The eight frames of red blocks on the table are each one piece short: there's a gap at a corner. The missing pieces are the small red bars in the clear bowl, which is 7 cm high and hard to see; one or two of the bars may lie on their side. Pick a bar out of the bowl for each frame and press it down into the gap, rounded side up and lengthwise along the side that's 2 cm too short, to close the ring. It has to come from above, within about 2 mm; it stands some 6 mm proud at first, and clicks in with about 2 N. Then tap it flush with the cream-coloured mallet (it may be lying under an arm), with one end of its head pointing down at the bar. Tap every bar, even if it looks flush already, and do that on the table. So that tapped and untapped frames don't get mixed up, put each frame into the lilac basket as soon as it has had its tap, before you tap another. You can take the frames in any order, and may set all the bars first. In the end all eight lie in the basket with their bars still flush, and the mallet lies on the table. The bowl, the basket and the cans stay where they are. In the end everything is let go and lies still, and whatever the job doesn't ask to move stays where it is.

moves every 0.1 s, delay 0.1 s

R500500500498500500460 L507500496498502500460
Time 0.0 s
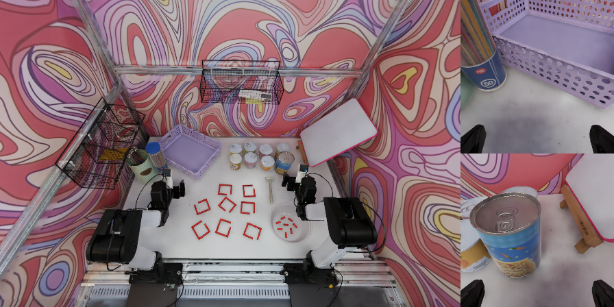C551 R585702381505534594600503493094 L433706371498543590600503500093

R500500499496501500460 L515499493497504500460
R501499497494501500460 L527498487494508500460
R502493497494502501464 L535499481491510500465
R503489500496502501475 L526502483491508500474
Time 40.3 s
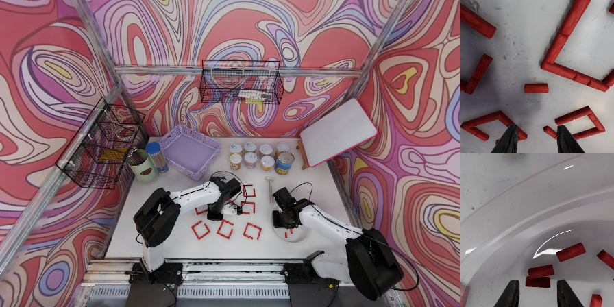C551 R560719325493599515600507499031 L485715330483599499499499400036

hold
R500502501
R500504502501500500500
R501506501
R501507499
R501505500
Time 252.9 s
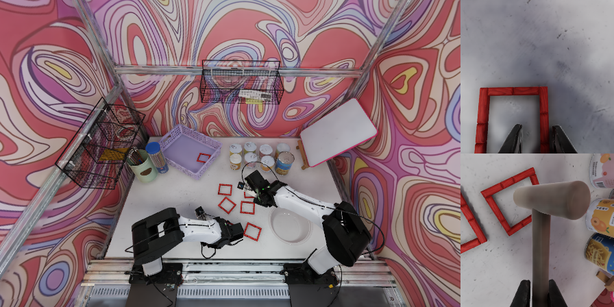C551 R541704356511585552531448579012 L475723321462579549581503558027

hold
L501500499500500500473
L501500499500500500473
L501500500500500500490
L501500500500500500494
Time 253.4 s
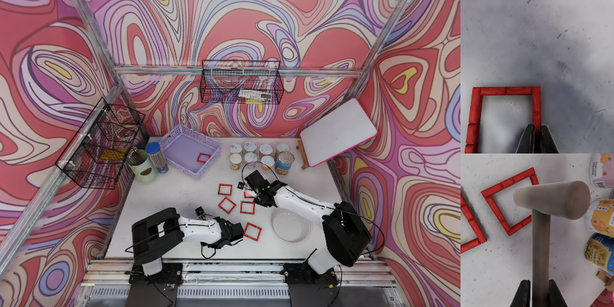C551 R541704356511585552531448579012 L475723320462579549581503558007

L504491500500500500494
L507482501500500499494
L507469505
L504458509
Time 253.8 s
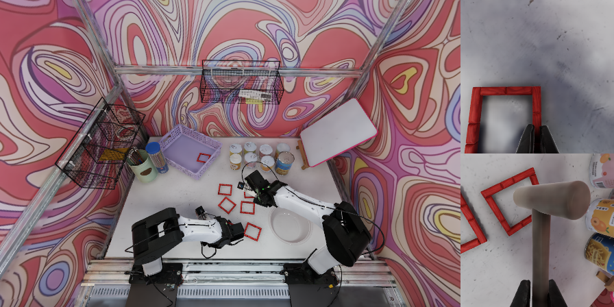C551 R541704356511585552531448579012 L476720321461579548581504558007

L500458509
L494462518
L489467527
L487467534500500502494
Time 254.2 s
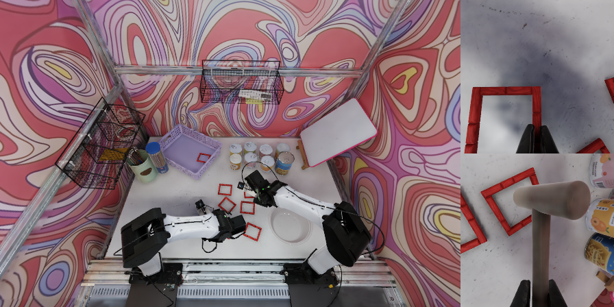C551 R541704356511585552531448579012 L476711324463579548581502559007

L492472528
L493474531501503501494
L491476535502503501494
L489474543503502500494
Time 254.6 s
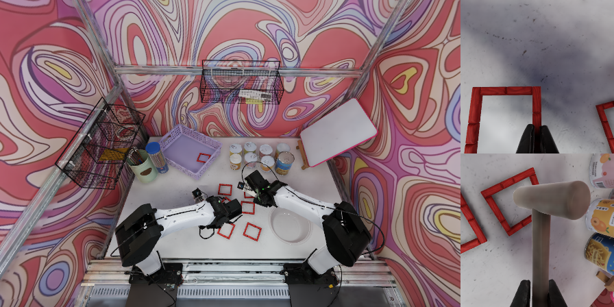C551 R541704356511585552531448579012 L473705332461580545579505561007

L493477536504503499494
L496478538504504499494
L496478543505504498494
L495476551506503497494
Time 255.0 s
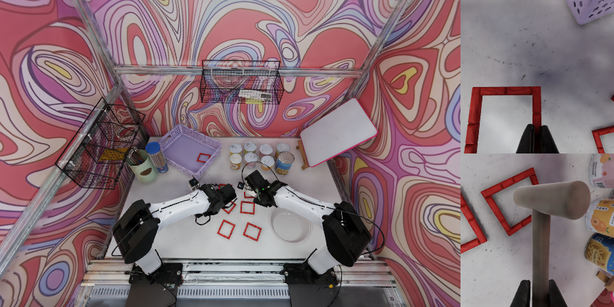C551 R541704356511585552531448579012 L468701341460581543579507561007

L497481543505503498494
L498486542504504499494
L498488544504504499494
L495486551504502498494
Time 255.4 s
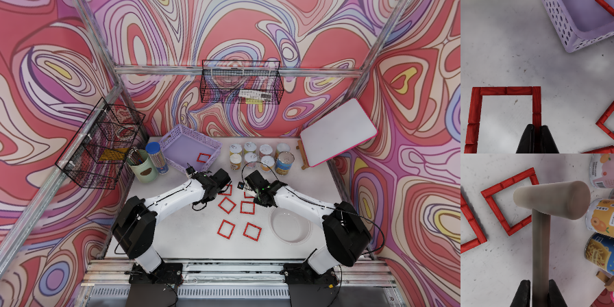C551 R541704356511585552531448579012 L465696353460580544580506560007

L497486543505502498494
L498487544505503498494
L497488545504503498494
L495487552504502497494
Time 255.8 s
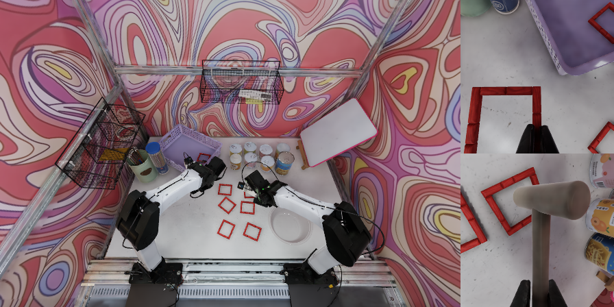C551 R541704356511585552531448579012 L461694364460580544580507560007

L496488544505502497494
R495499500 L496488544505502497494
R490499500 L496489546505503498494
R486499500 L493488554505502498494
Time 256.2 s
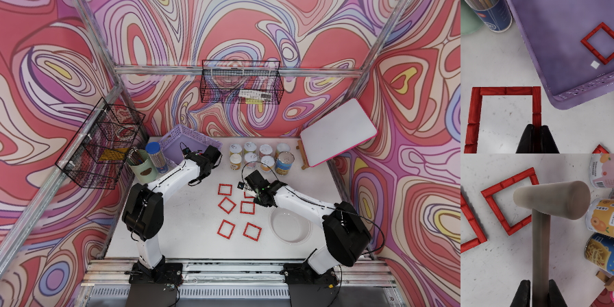C551 R541703356511585552531447579012 L458692375460581544580506560007

R488502499 L493490543505502498494
R482507498 L494491543504502498494
R477509497498501498490 L494491545504502498494
R472509498499501498490 L492491553505502498494
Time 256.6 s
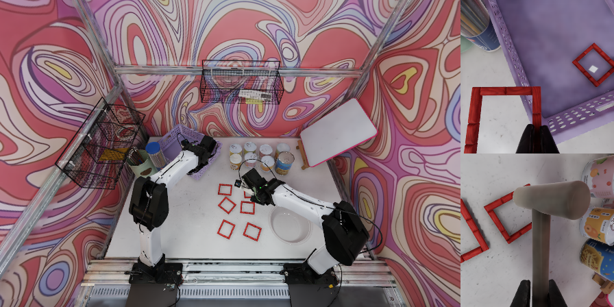C551 R536701357508584553531447579012 L455691387461581544580506560007

R479508497499502498490 L491494541504501499494
R482508498499503497490 L490498539503501500494
R482509498499503497490 L491500541503502500494
R478510498499503497490 L489501549504502499494
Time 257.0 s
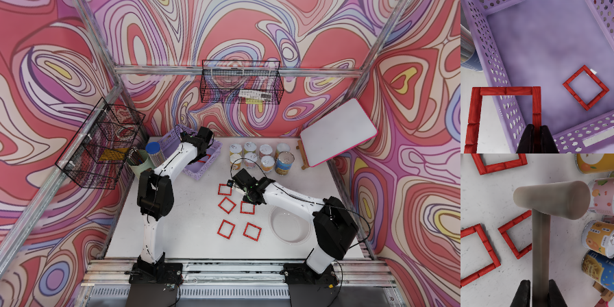C551 R528700357508584553531447579012 L452691399461581545580505560007

R484511497499502497490 L489501539503501499494
R487514497499503497490 L490509536503501499494
R490517497499503497490 L492517534503501499494
R487519498500502497490 L493524538504501499494
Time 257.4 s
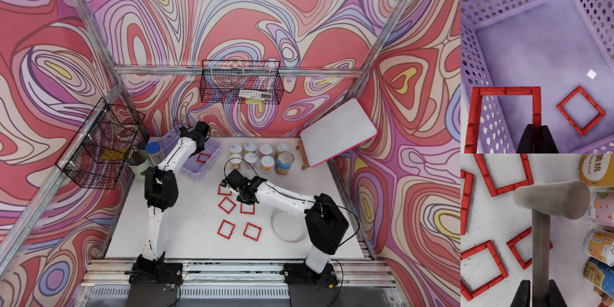C551 R522701357508585553531448579012 L449694409461581544580505560007

R490517498500502497490 L494518532504501499494
R494519499500502497490 L495521527505501499494
R497520500 L497521523507501499494
R498522501 L499523523509501498494
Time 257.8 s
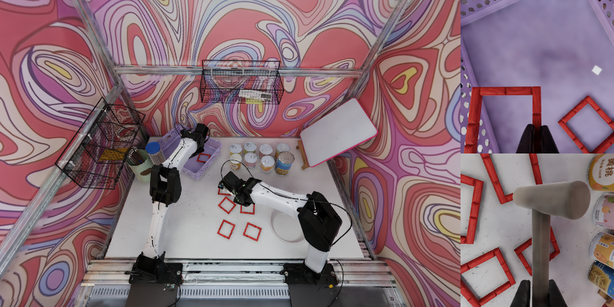C551 R520704356509585552531448580012 L447704414461582541580508560007

R498520500 L498522521507500499494
R500522498 L498520520507500498494
R501523497500501497490 L498517520508500498494
R502524496500501497490 L498515517508500498494
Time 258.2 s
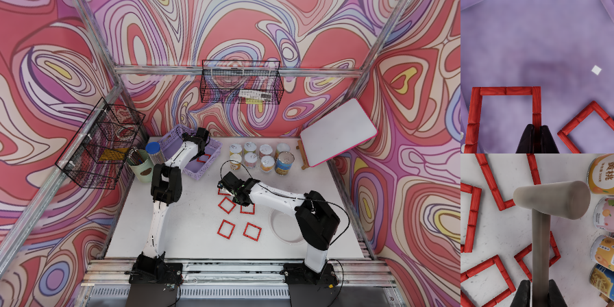C551 R519706357508585553532448579012 L447712415461582541580508559007

R502524496500501497490 L498513516508500499494
R502522496500501497490 L498510517507500499494
R501520497499501497490 L499508517507500499494
R501520496499501497490 L498508516507500499494
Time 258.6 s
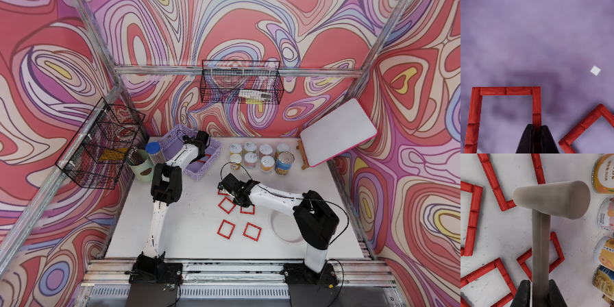C551 R519708357508585553532448579012 L447717416461582542580507559007

R502520496499501497490 L498508514506500499494
R502520496499501497490 L498509513506500499494
R502520496499501497490 L498508514506500499494
R503520495499501496490 L498506513506500499494
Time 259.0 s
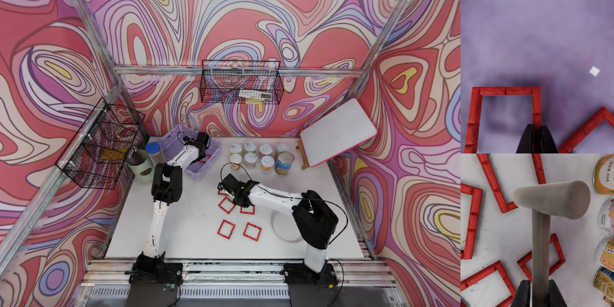C551 R519709357508584553532447579012 L447719416462582543580507559007

R503519495499501496490 L498503513506500499494
R503518495499501496490 L498502512505500499494
R503518495499501496490 L497500513505500499494
R503517495499501496490 L498500513505500499494
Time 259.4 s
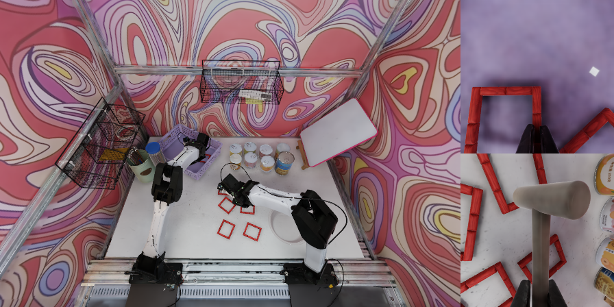C551 R519709357508584553532447579012 L447720416462582543580506559007

R503515495499501497490 L498499512505500499494
R502508497 L499498509504500499494
L501496507504500500494
L501496504
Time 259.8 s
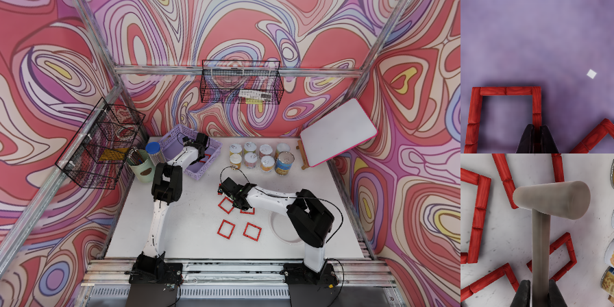C551 R519714356511585552530447579012 L446721419462581545580504560007

L501498502
hold
hold
hold
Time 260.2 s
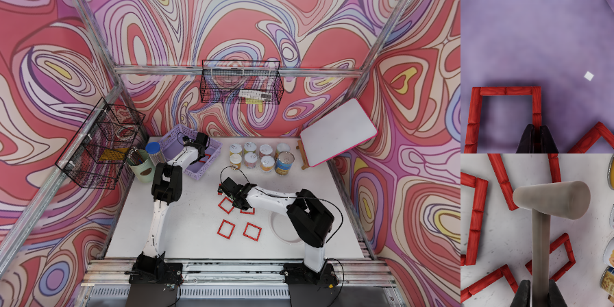C551 R519713356511584552531447579012 L446721420463580547580502560007

R498501501 L500499499499500500516
R496502502 L500499499499500500516
R496502502 L500495499499500500513
R496501502 L500491499
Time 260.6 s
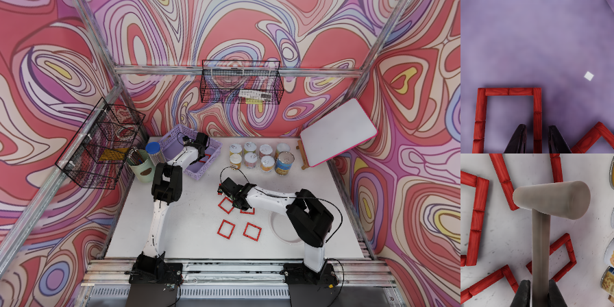C551 R519714356512585552531447579012 L446721420463580547580502560021

R496498503 L500485499
R496497503 L500480499500501500500
R496498503 L500475499500503500500
R496499503 L500471498500505500500
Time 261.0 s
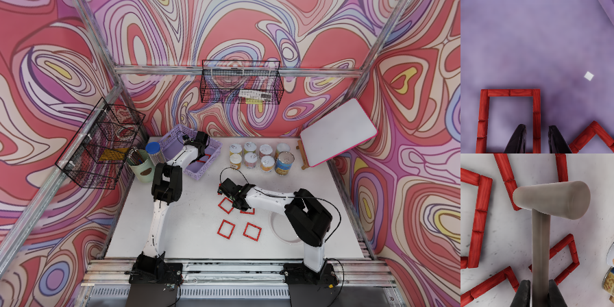C551 R519715356512585552530447579012 L446719420462580547580503559021

R497499503 L505461496501509500500
R497499503 L509450494502513499500
R497499503 L516442490503515498506
R497500502 L522442486503517497506
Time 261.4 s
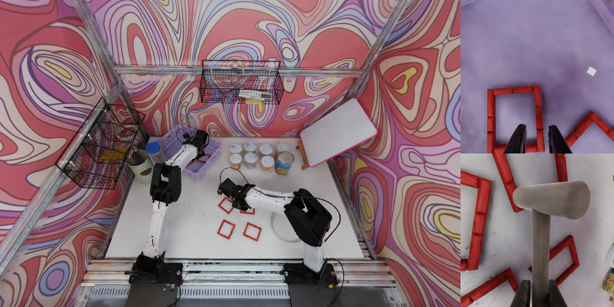C551 R519715356512585552531447579012 L447714419465580548585506553023

R498500502 L529451481502517497500
R498500502 L536460476500517498500
R498500502 L530472481500513498500
R498500502 L530474480500512498500
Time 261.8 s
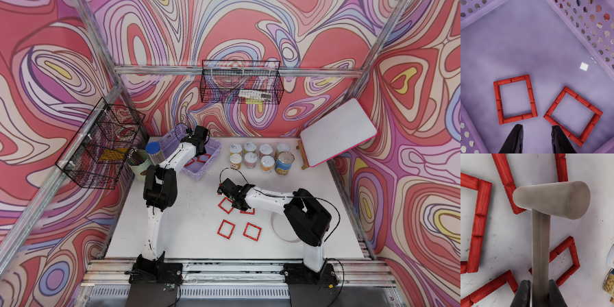C551 R519716356512585552531447579012 L454701414473580553592505540027

R499501501 L529474476500511498500
L522475480501509498500
L526472478502510497500
R499501501 L531471476502511497500
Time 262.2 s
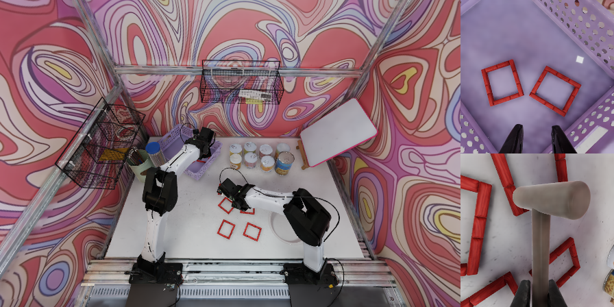C551 R518716356511585552531447579012 L462698409478581555595506531027

L525476480502509497500
R500502500 L529478479502511497500
L530481476502512497500
R500501500 L534487473502515497500
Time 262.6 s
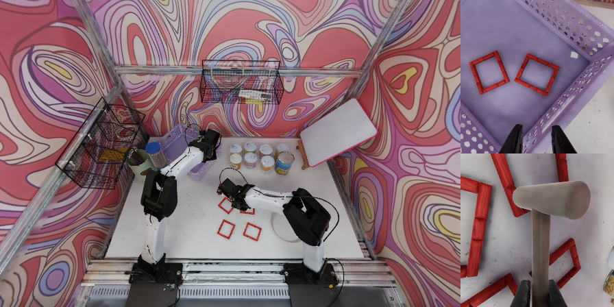C551 R518716356511584552531447579012 L470695403483581556598506521027

R500502500 L538489474503516496500
R504510496497499497490 L533500481504516495500
R507517492495499495490 L524508489504515495500
R507517491495499496490 L514505496504511495500
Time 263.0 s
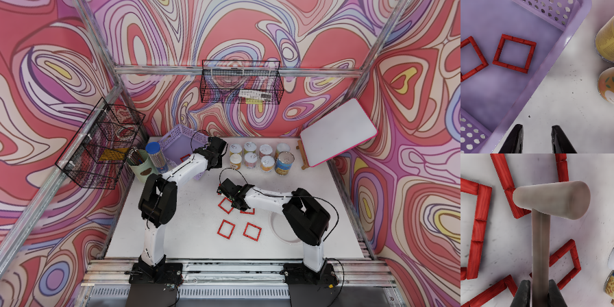C551 R518717356512585552531447579012 L479699394491582556600507506027

R508514490495499496490 L510503501505509495500
R509515488494498495490 L510499504506508494500
R510516488493498494490 L509499503505507495500
R511516487493498494490 L507498503505506495500
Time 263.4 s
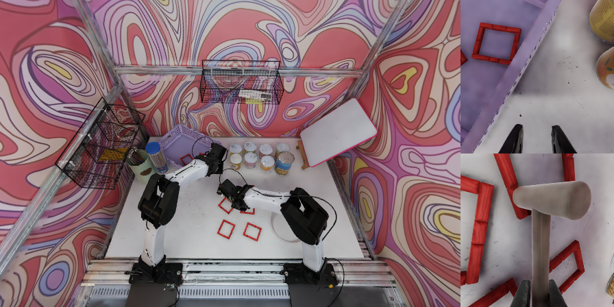C551 R518718356512585552530447579012 L481706392496583556600506497027

R511516487493498494490 L506496504505505495500
R500500500500500500490 L500500500500500500500
L500500500500500500500
L500498501
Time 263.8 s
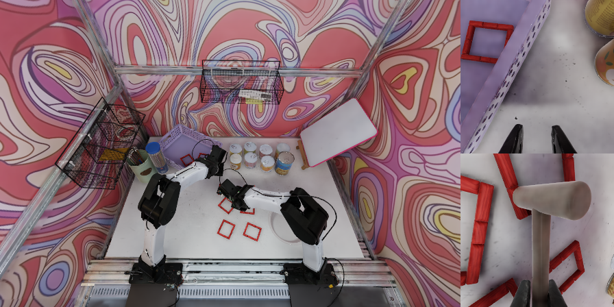C551 R518718356512585552530447579012 L482709392498582557600506494027

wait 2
R501496499
R501491499
R501481498
R501470497
R503467484 L505500497
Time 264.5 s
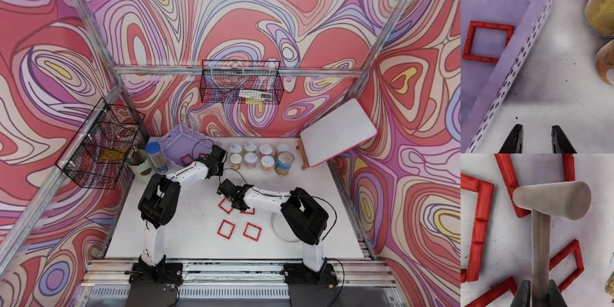C551 R519717356513585551530447580012 L482708392498582557600506494027

R505466470 L509501492
R507468462502500501490 L511502489
R512479456 L517504482
R516488454 L521507476501500498500
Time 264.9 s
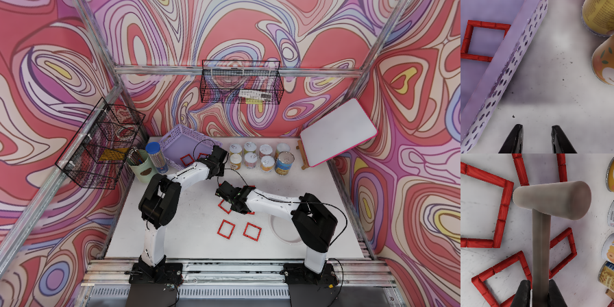C551 R517709349510584553529447580012 L484709391498582557600506494027

R518492455501503498490 L522506474
R517492455502503499490 L522503474502500497500
R517490456502503500490 L523497477504499495500
R517491457502503500490 L522494478505499495500
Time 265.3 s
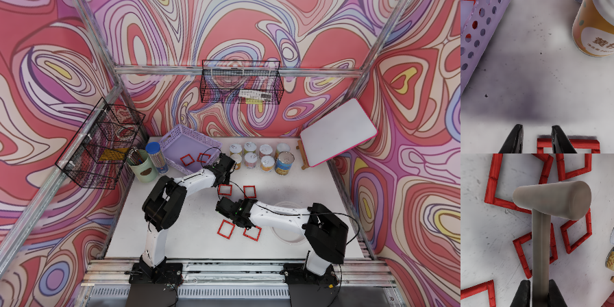C551 R520708334511584553527446580012 L491715382499584555599507491027

R517491459502504500490 L525494475506499494500
R517493463503504499490 L526492475507500493500
R517494471502504499490 L522491479506499493500
R517494479502504499490 L518492484505498494500
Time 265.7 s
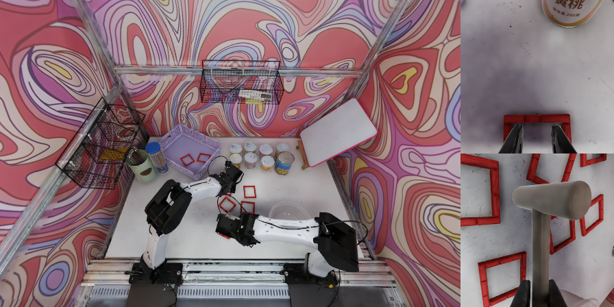C551 R521706320510583554527445579012 L499718373502583556599505489027

R516494484502504499490 L515492489505498495500
R515494487503503499490 L511495490504498496500
R514494491502503499490 L505500493503498497500
R513494496502502499490 L503502495503498497500
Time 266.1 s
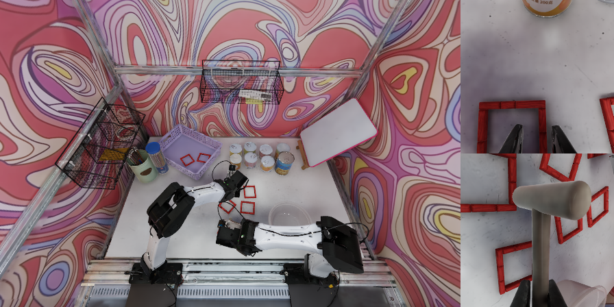C551 R522706315510583555529445578012 L504719370504581558599503489027

R511494500 L500504498502498498500
R510494500 L499506498
R510494500 L499506498
R510495500 L498509497
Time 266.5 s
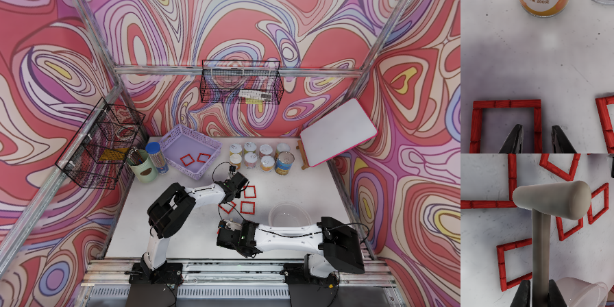C551 R523706315511583555530444577012 L505719370505580560599501490027

R508495500 L498512496
R505497500 L498513496
R503499500 L498510496
L498507496
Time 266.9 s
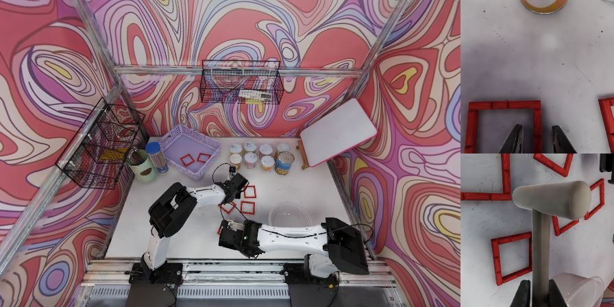C551 R525705315512582556530443577012 L505721370505580560600501490027

L498505496
L498505496
L497505496
L497505496
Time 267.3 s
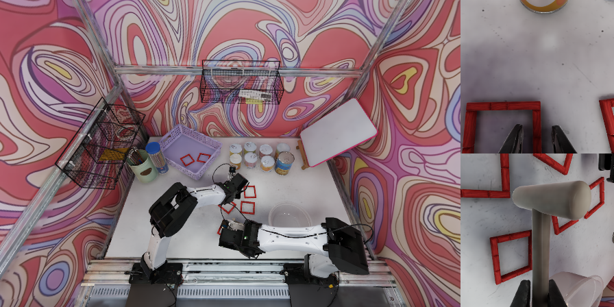C551 R525705315512582556530443577012 L505721370506580560600500490027

L498504496
L499502498
L501500499
hold
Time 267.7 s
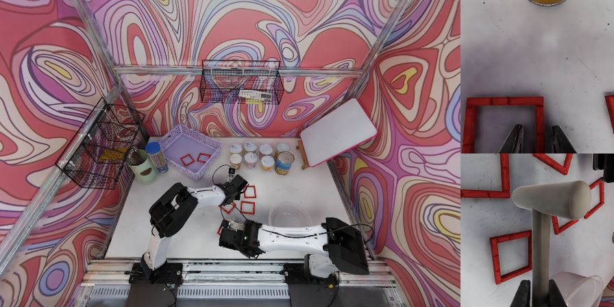C551 R525705315512582556530443577012 L504722369505580560600501491027

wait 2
L500501500
L500502500
L500502500
L500502500
L499502499500500500473
L499502499500500500473
